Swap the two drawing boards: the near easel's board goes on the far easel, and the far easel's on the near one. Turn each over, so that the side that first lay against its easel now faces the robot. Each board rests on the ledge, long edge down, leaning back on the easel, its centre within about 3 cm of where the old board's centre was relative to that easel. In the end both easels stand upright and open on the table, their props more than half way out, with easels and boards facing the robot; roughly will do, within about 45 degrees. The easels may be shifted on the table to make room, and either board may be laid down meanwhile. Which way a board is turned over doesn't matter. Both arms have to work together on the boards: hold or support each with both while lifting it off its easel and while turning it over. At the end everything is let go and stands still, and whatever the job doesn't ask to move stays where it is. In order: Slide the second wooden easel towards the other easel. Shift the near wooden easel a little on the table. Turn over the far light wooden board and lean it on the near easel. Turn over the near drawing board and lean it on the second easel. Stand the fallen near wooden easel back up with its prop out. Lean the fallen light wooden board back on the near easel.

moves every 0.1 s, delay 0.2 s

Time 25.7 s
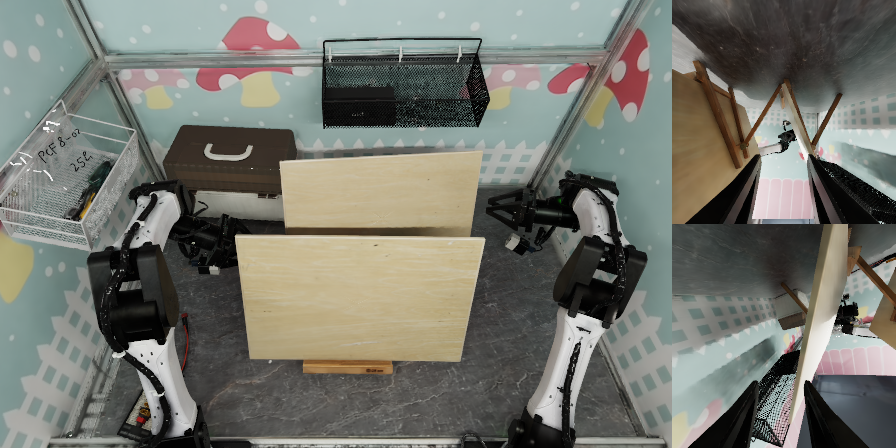C551 R591676408410523537457467416047 L458680381586550502491511599048

R497503498496500503500 L513485517487492483500
R497504498496500502500 L512485520487492484500
R498504499 L511488514489494486500
R498503499 L510489511490495487500
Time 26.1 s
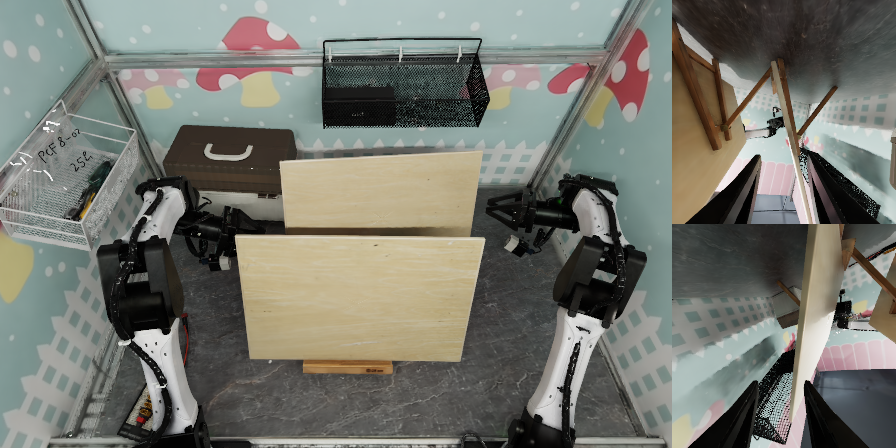C551 R591676407409521537458463417047 L461677387592540505485523596048

L509490510492496488500
L508491511493497488500
L508492511493497489500
L508492510493497489500
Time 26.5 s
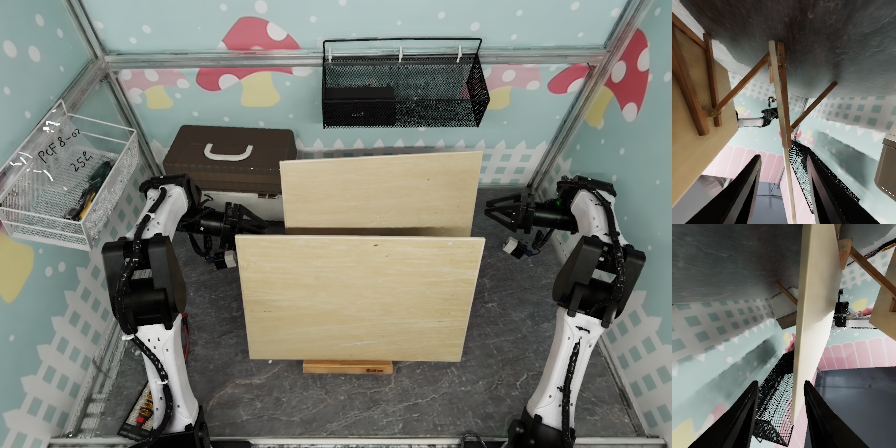C551 R590677407409521536459461418047 L462676390594534507482531593048

L509491509492497489500
L508491509494498490500
L507493507496499491500
L506495504497499493500
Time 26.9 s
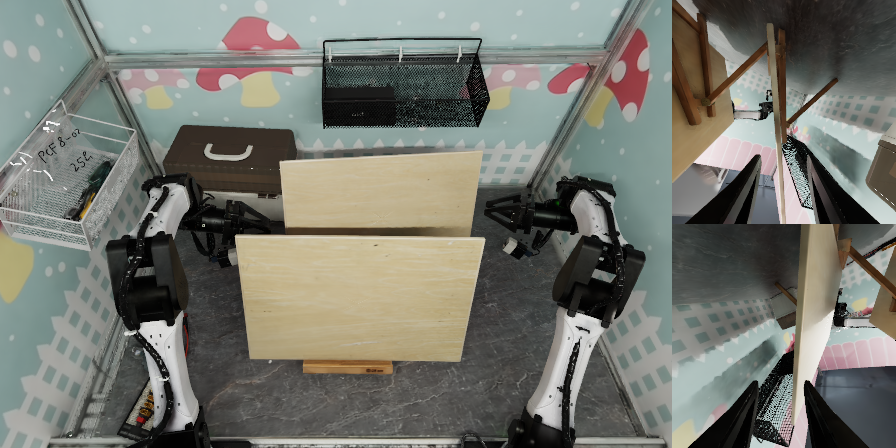C551 R590677407409521536459460418047 L463675393596529508482537591048

L505496501497499494500
L505496500497500494500
L505496499498500495500
L505497499498500495500
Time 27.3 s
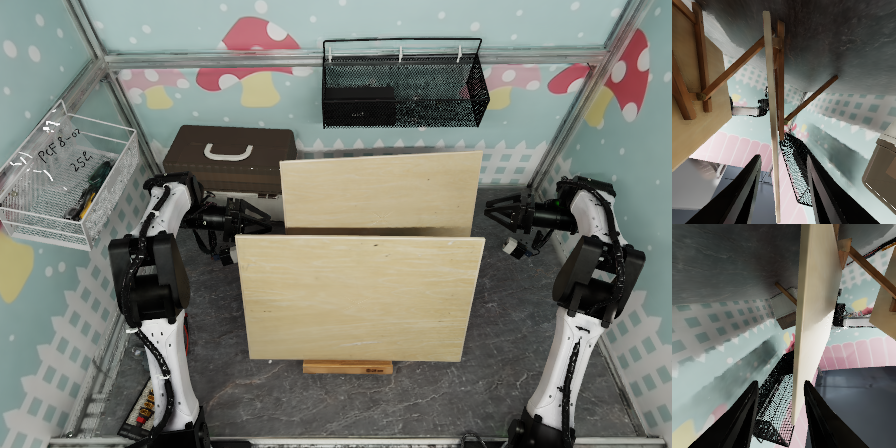C551 R590677407409521536459460418047 L463674394596526508482538591048

L503498499499500497500
hold
hold
L500503499
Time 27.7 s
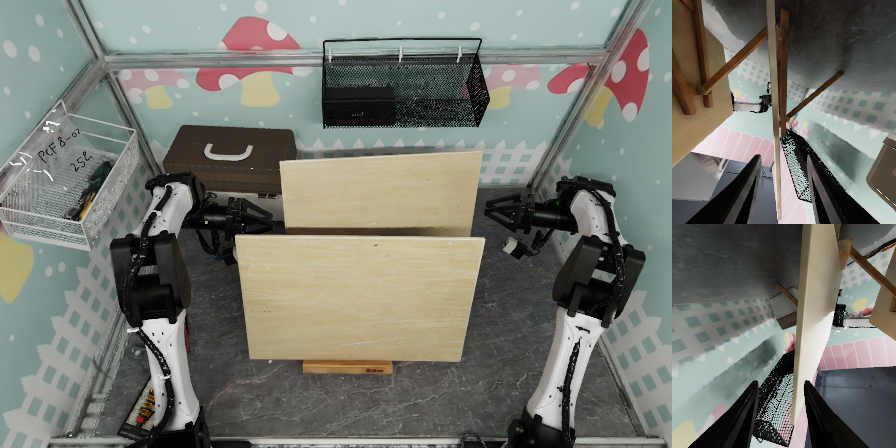C551 R590677407409521536459461418047 L464673394597523508483540590048

L500503499
L500503499
hold
hold
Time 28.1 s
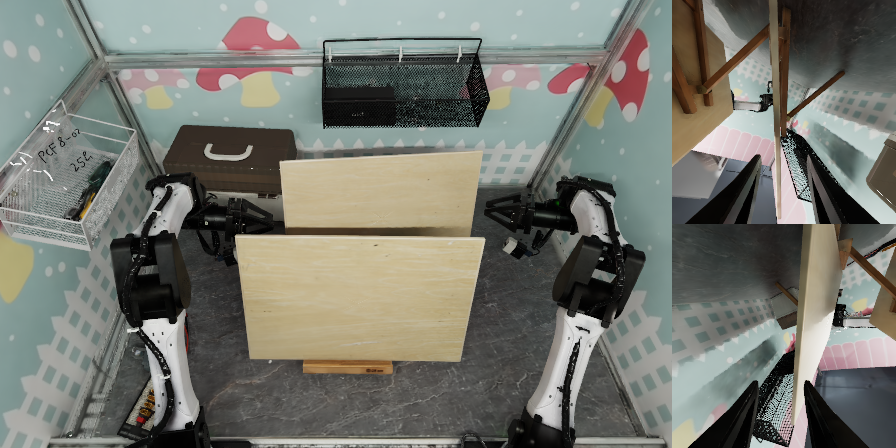C551 R590677407409521536459461418047 L464673394597522508483541590048

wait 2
L501500497500501500495
L503500493500501500495
R489500499500498500495 L514500494499503500493
R480500498500496500495 L522499496499505500495
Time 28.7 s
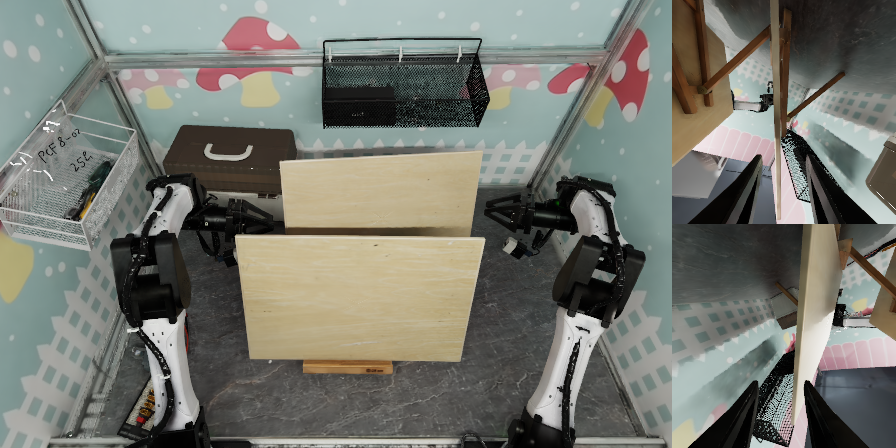C551 R590677407409521536459461418047 L464674393597522508484541590044

R478499498500495500494 L522493500502505500500
R479493498502495500493 L520492503503504500500
R484491499502496500494 L515494506503502499500
R488491498 L512495507502502499500
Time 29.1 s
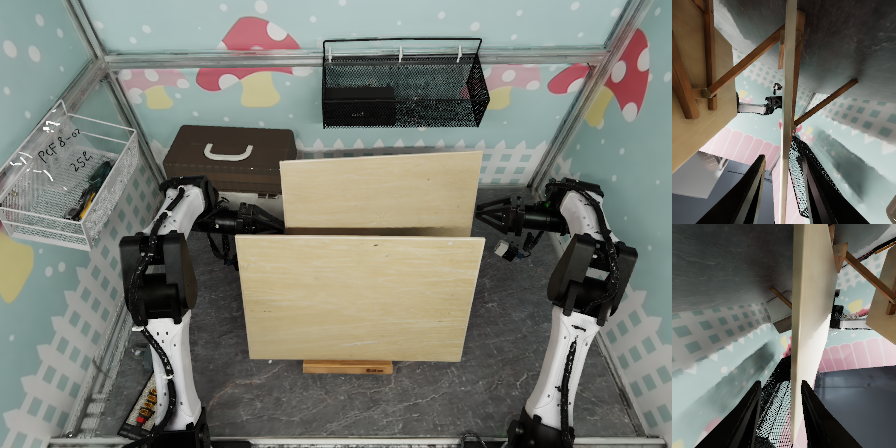C551 R583680407407521531463458417038 L472675391597522501489544589039

R489491499502498500500 L510495507
R490492499502498500500 L511495506
R490489499502498500500 L510495505502502499500
R494489499 L507495504
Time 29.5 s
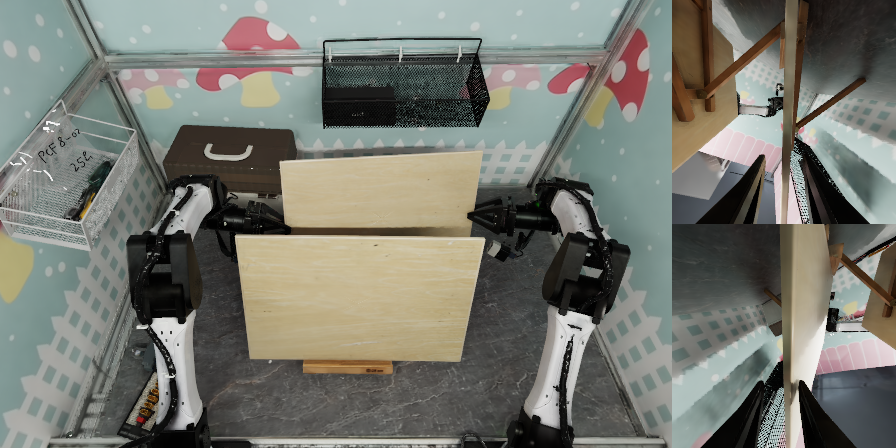C551 R579680406406521528466458416036 L475675392598522499491544589039

R494489499 L506494504502501499495
R494489499502499500500 L507494503501501499495
R493489499 L507494503
R495488499 L506494503
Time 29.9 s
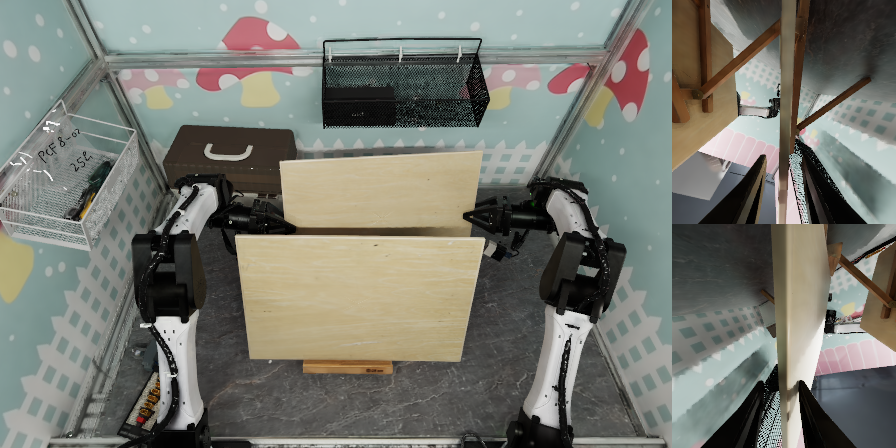C551 R577681406406521526467457416036 L477675393598522498492545589035

R497488499 L503494504503501499500
R500487500503500500495 L501494504503500499495
R501487500503500500495 L500494504503500499495
R500487500503500500490 L500495502503500499490
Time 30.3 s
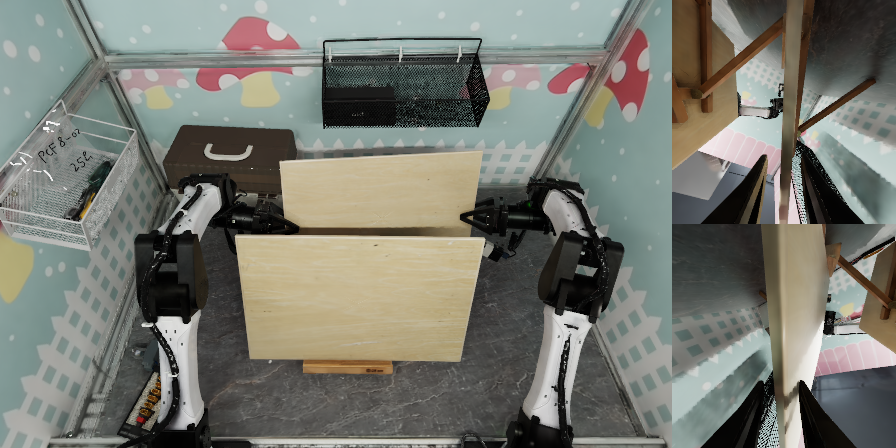C551 R576681406406521525468457416034 L479675393598522497493545589033

R500487500503500500490 L500495502503500499490
R500489500503500500490 L500496502502500499490
R501489500503500500490 L500496502502500500490
R501491500502500500490 L500497501502500500490
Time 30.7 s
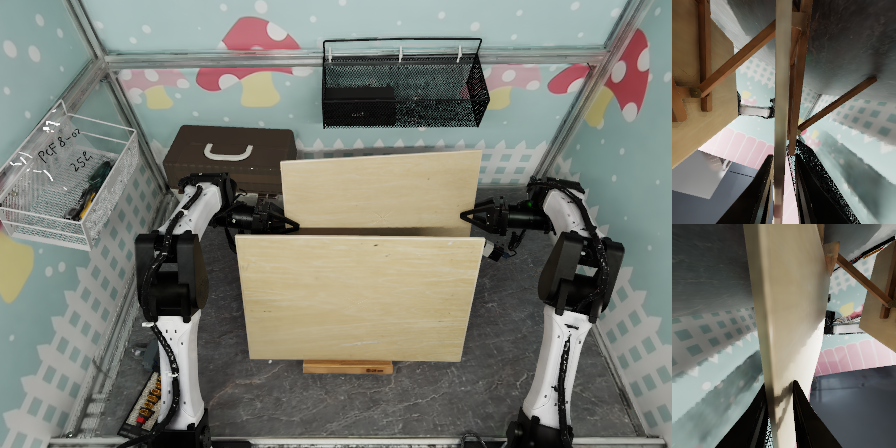C551 R576680406406521525468457416022 L479674393598521497493545589020

R501493500501500501490 L500500500501500500492
R501496500500500501495 L500500499500500500494
R501497500500501501495 L500499498499500500495
R501499501499501501495 L500499498499500500495
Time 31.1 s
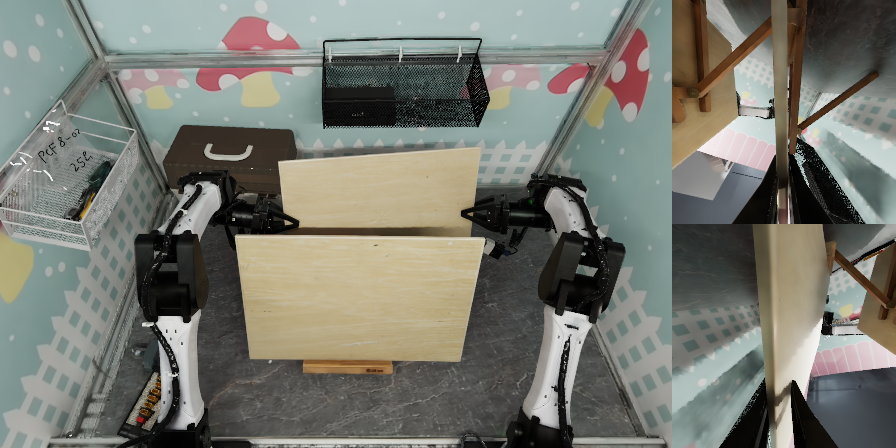C551 R576678406406521525468460414020 L479674394598521498493542590009

R501500501499501502505 L500499498499500500495
L501499498500500499505
L501499498
L501499498
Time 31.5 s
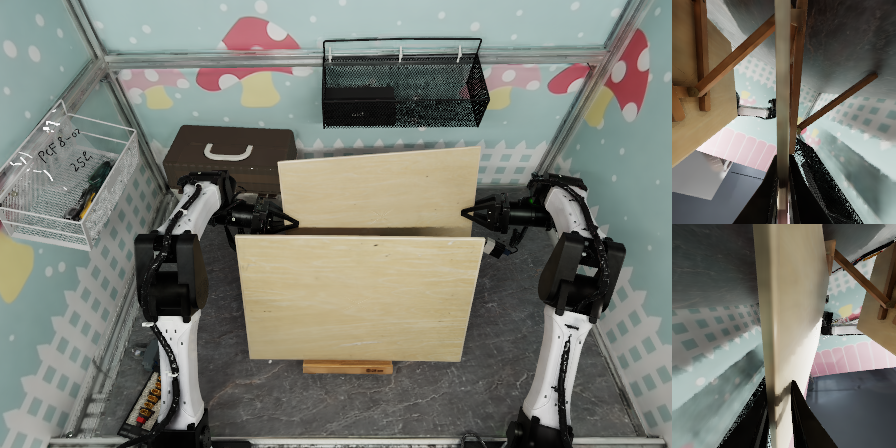C551 R575678406406521525468460414020 L479674394598522498492543590008

L501498498
L501498498
L501498498
L501498498
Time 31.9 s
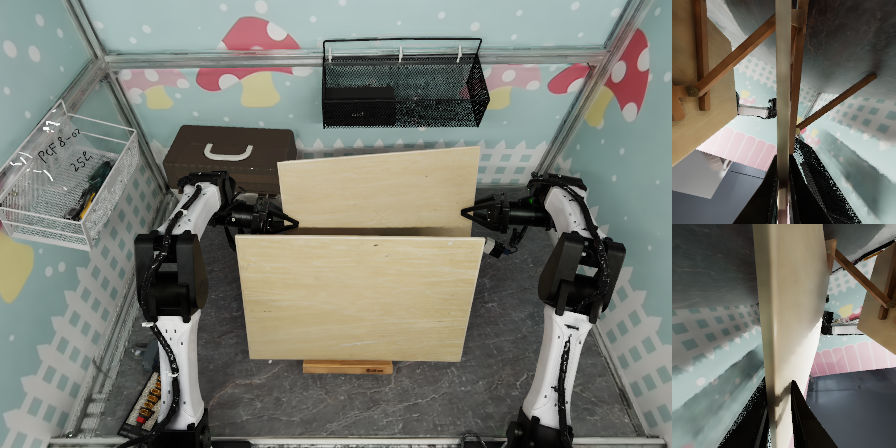C551 R575678406406521525468460414020 L479674394598521498492544589008

L501498498
L501498498
L501498499
R501494499501500500500 L502490497503501502500
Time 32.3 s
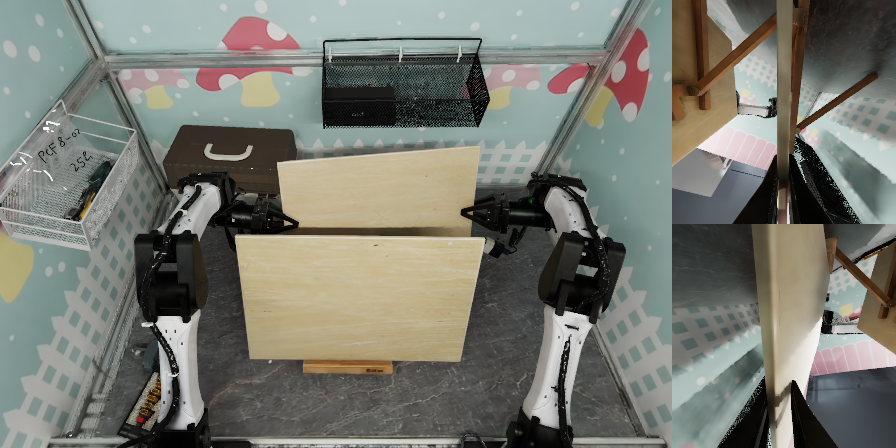C551 R575678406405520526468460414020 L478674394598520498493545589008

R503486498503500499500 L503482496506501502500
R501468491508500498500 L499467493511500502500
R499450484513499496500 L496452491517500502500
R493436473518498495500 L489443489522498501500
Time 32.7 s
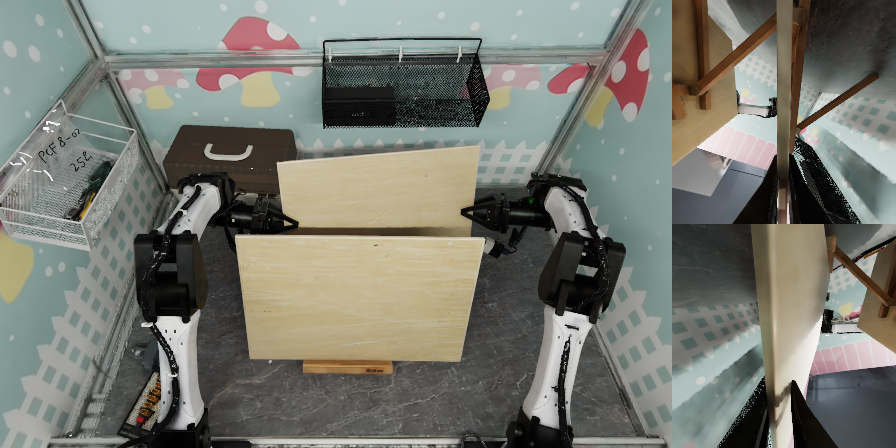C551 R575676406405520526468460414020 L478673393598520498492544589008

R487431464521497493500 L482442489526497501500
R482437458523496492500 L477444488528496501500
R481445458524495491500 L475446489529496501500
R481455462525494490500 L475449489530496501500
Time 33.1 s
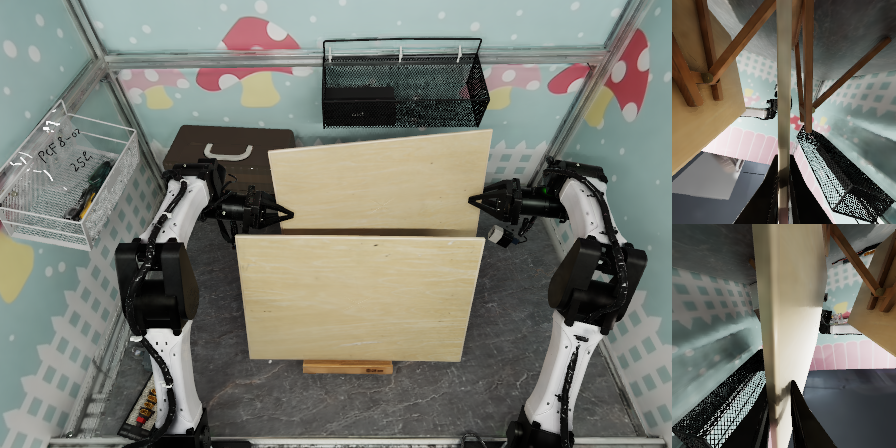C551 R573655397406518529468478408019 L476657388598521503491525596008

R480462465526494490505 L476451490530495502500
R481469467526494489500 L477454491531495503500
R483472469527494488500 L478456493531495503500
R485476475529494487500 L481459497533496504500
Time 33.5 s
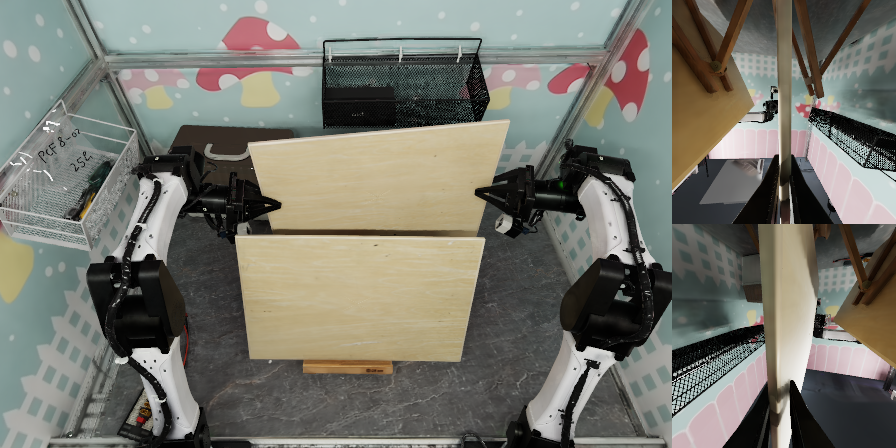C551 R568637385406515530470504405017 L471641381597520511490497599009

R487481478529494486505 L483464499533496504500
R489485481529495486500 L485469500533497504500
R491485482530495485500 L486470501533497505500
R492486484532496485500 L488471503534498505500
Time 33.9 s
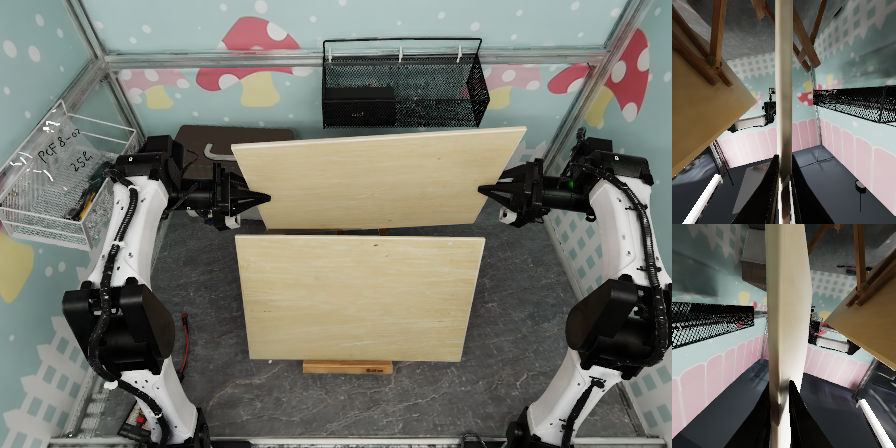C551 R566630380406514530474526407016 L469633377597519516489474596010

R494487485532496484505 L490473504534498506500
R496489487533496484500 L491478505534499506500
R498492489533497484500 L493481506534499507500
R499494490534497483505 L495486505535500507500
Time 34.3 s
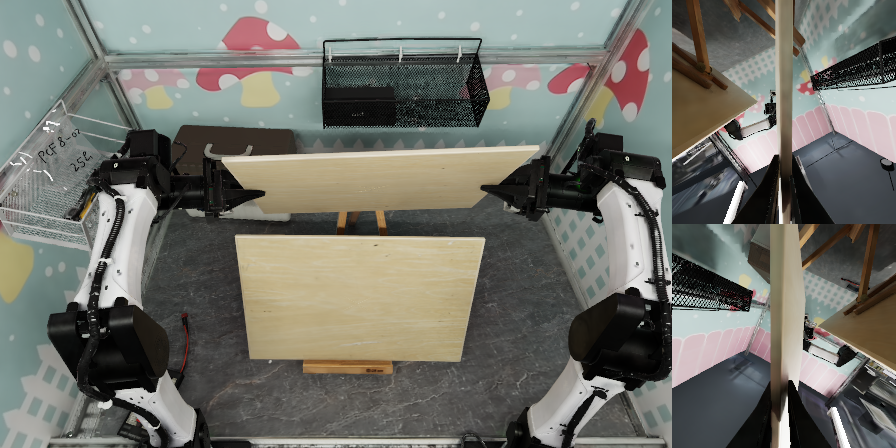C551 R565625376406514531480550416014 L468626374597516520491449586010

R501495489535498483500 L496488504535501508500
R502501484535498484500 L497492500536501509500
R503508482535498484505 L497495497537502509500
R501515475535499484500 L495503487537501510500
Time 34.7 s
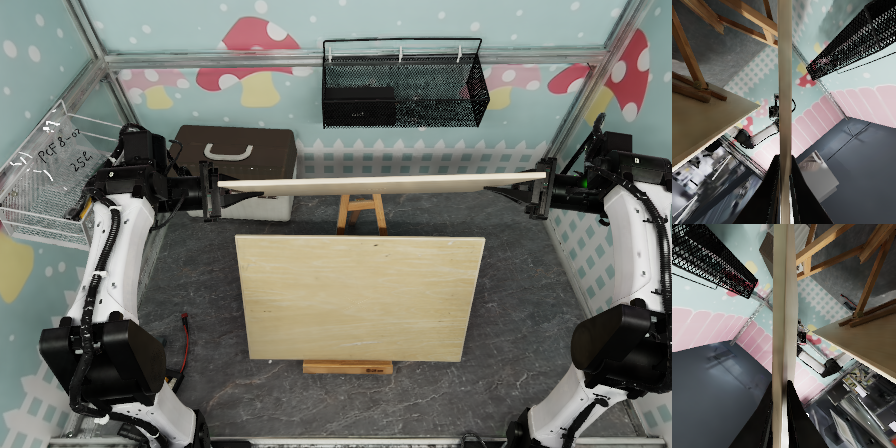C551 R565623371407515533488573432011 L468626372596515522496427569008

R500519470536499484505 L493506480538502511500
R499514479529499486500 L493502486531501509500
R498509483531497486500 L492499486532501509500
R497508486532496485505 L491503485532501510500
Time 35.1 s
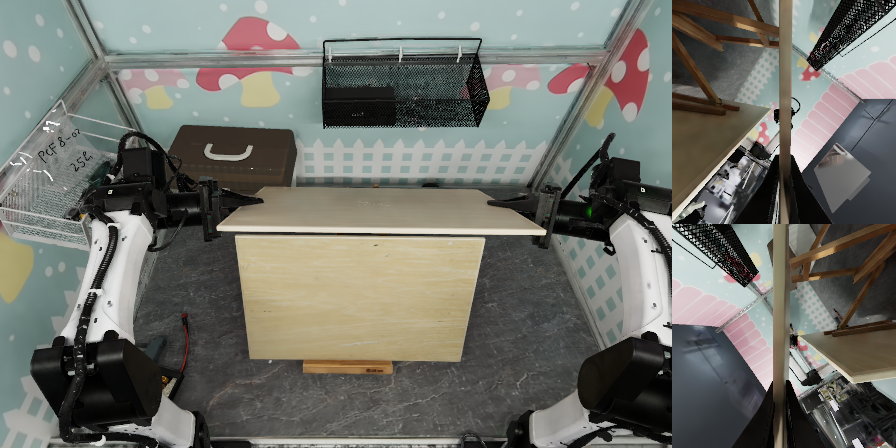C551 R564628361408516536494585448009 L467629365596516522502414551008

R497511486534495485500 L491506484534501512500
R497507487536494484500 L491503486536502513500
R498505491538494483500 L492500491539502514500
R499506493538493483500 L492501493540502515500
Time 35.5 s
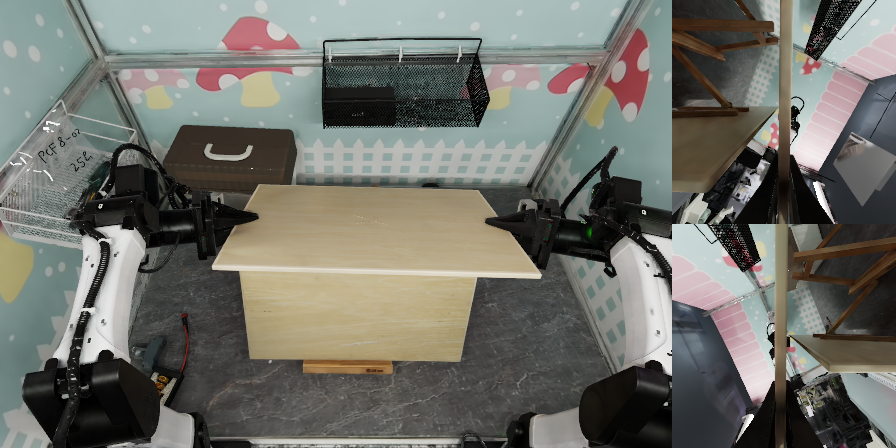C551 R562630354408515536504595469009 L465631357596515524507405530009

R499509495539493482500 L493503495540502516500
R499510496540493480500 L493504497541503517500
R500513497540494479500 L494507498541503518505
R500516497540495477500 L494509498542503519500
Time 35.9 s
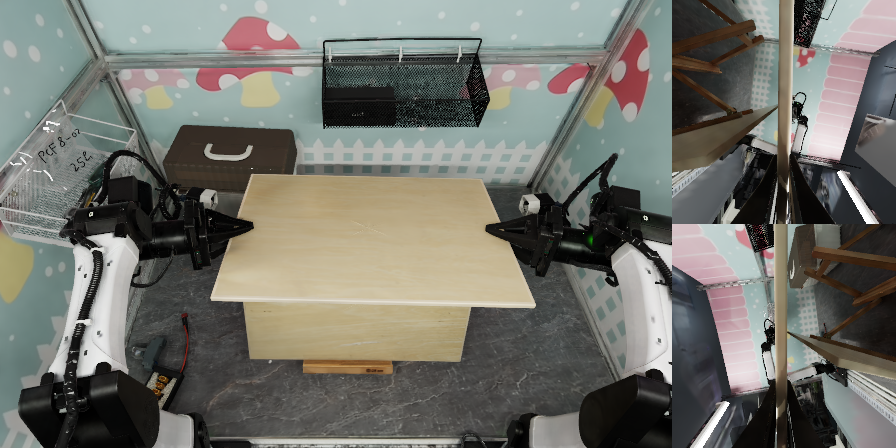C551 R562630352407511534508599490010 L465630353596513524511401509011

R501519496541495476500 L494511498542503520500
R501520495541495474500 L493511498542502520500
R502523496541496473500 L494513497542503521500
R502527495540496472500 L493517497542502522505
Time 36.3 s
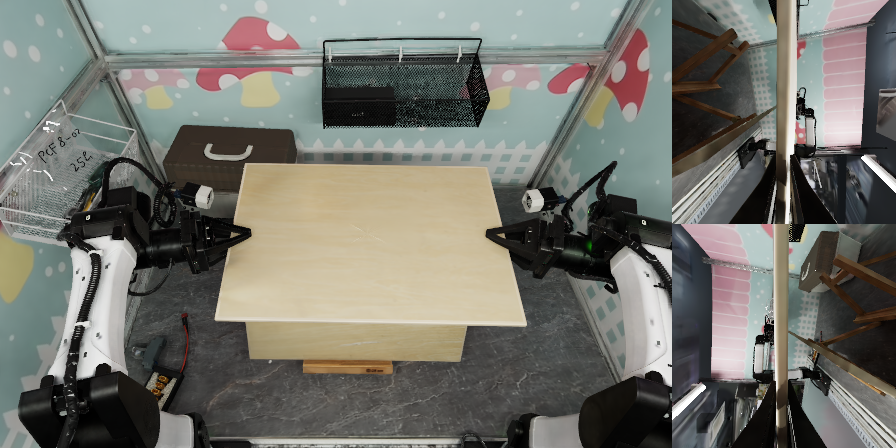C551 R561629349406506534512598518011 L464630351596509525514403481012

R502533495540497470500 L494521497542503524500
R503536495540497468505 L494524496542503525500
R504542495540497467500 L494527496542503525500
R504545495540497466500 L495531495542504525505
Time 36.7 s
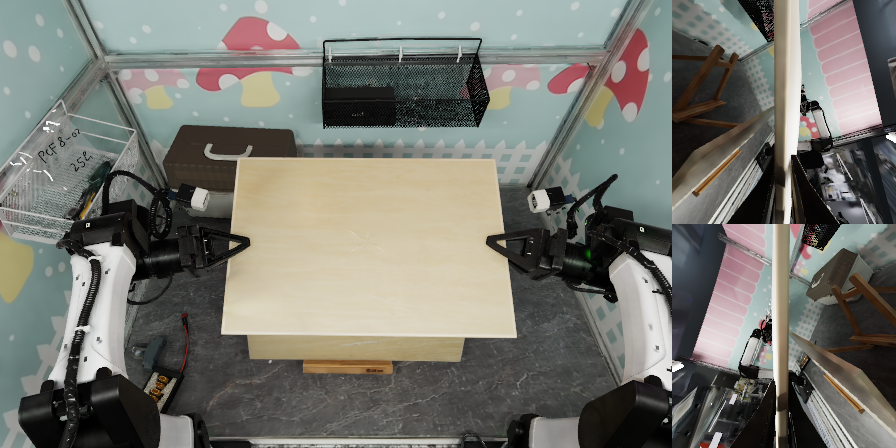C551 R561631346406502534517589543012 L464633348596508526518412456014

R504552494540496467500 L495539494542504526500
R504557492540496466505 L495545494542505526500
R504563490539495466500 L495549492541505526500
R503563489537494466500 L495550491540505525500
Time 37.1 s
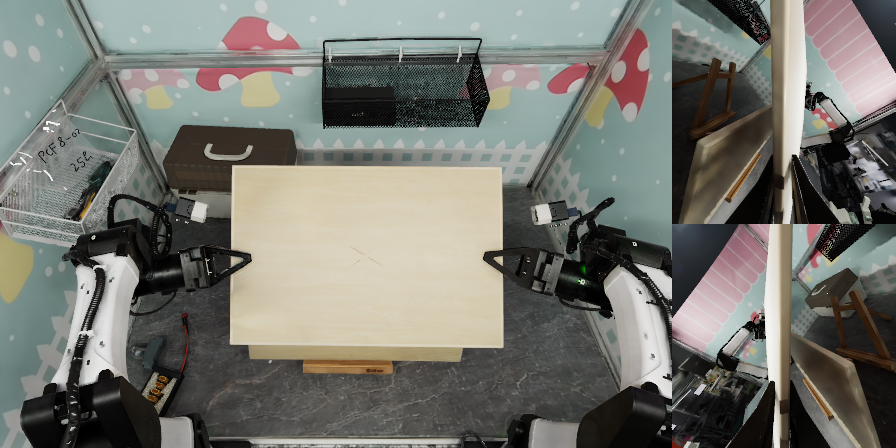C551 R561638343407501536525572564014 L464641344596507526523428435015

R502557490533494468505 L494545493536505524505
R501553489529493469500 L493540494532504523500
R500549489525492471500 L493535495529504522500
R500546489521492473505 L492530495525503519500
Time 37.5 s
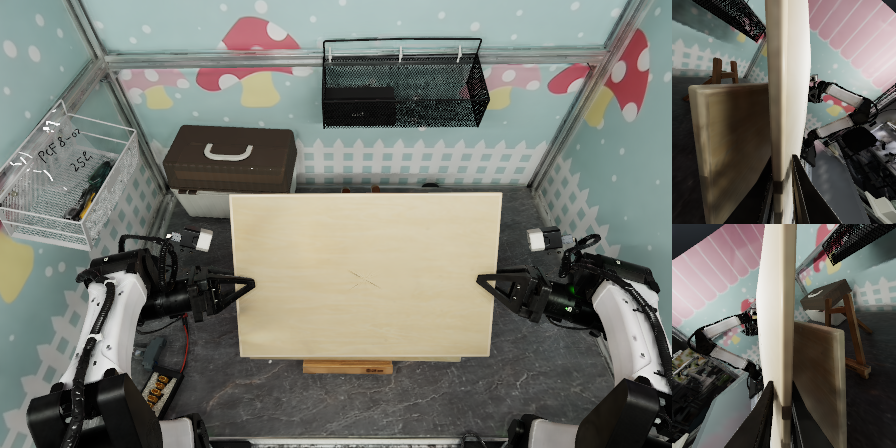C551 R561649341407502538533553578017 L464653340596510527528446421017

R500544490518492474500 L493526496523503518500
R500541490515492476500 L493522497520503516500
R500536491513492478500 L494520497517503515500
R500534492511492480500 L494519499515502514500
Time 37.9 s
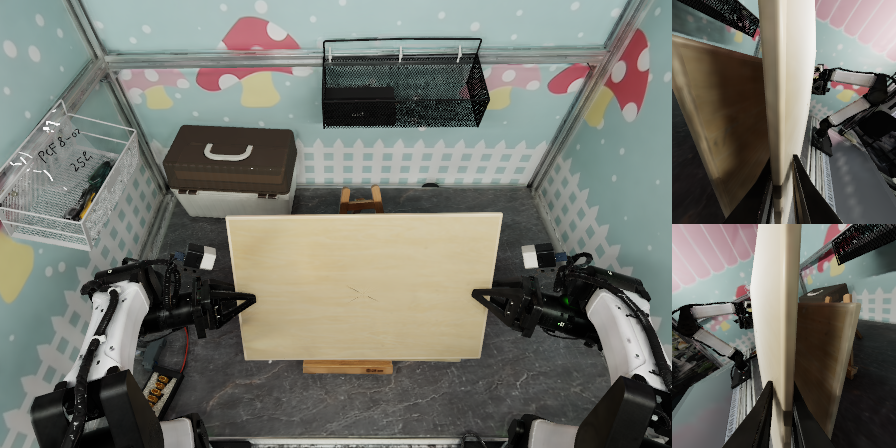C551 R560655338407505537536540584018 L463659338595511528530459414017

R500533492509493481500 L494518498513502513500
R500533492508493482500 L494518499512502513500
R499532491508492482500 L493517499511502513500
R500528492508493483500 L494515500510503512500
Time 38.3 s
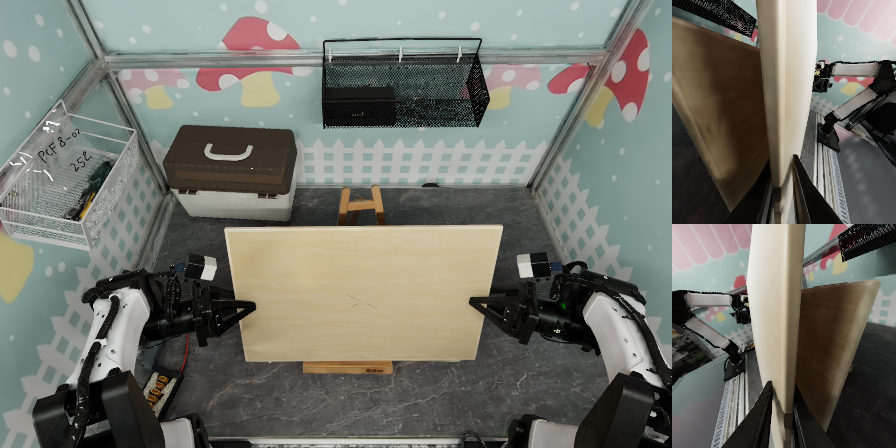C551 R560659337407507536536535586018 L463662336595512529532465412017

R500525493507493483500 L495513501509503512500
R500523494505493484505 L495512501507503511500
R500522495504493485500 L495512502506502511500
R500521495504494485500 L495512502506502511500
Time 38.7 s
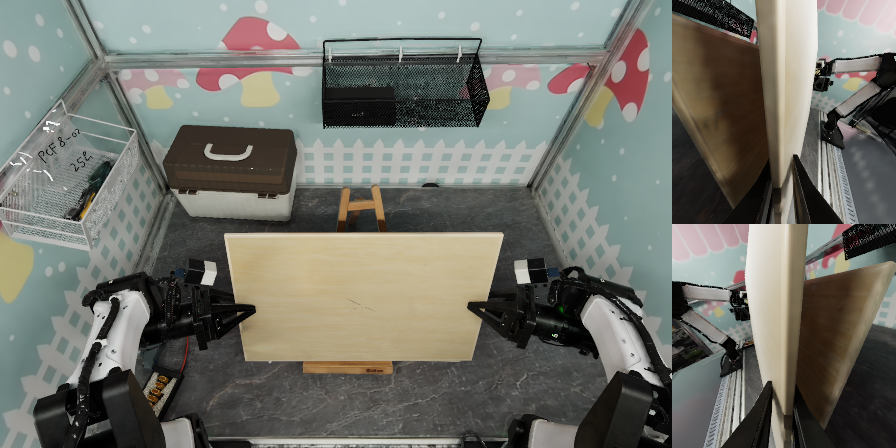C551 R560661337407508536537531588019 L462662336595512530532469410017

R500520496504494487500 L495511502505502510500
R500519496503494487500 L495511502504502510500
R500517496503495489500 L495509503504502509500
R500513496502496491500 L496506503503501507500
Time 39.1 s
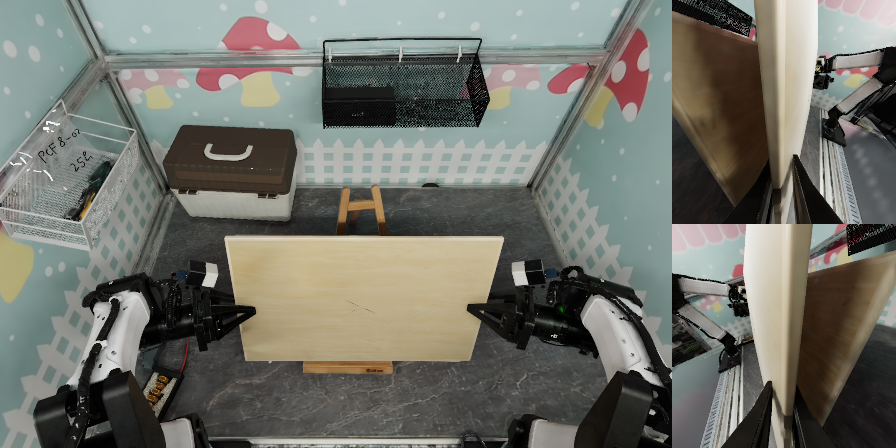C551 R560663336407513534536528589019 L462664335595516528532473409017

R500509497502497493500 L496503504503500504500
R500506498501498496500 L497499504
R500503499 L498497503
L498497503
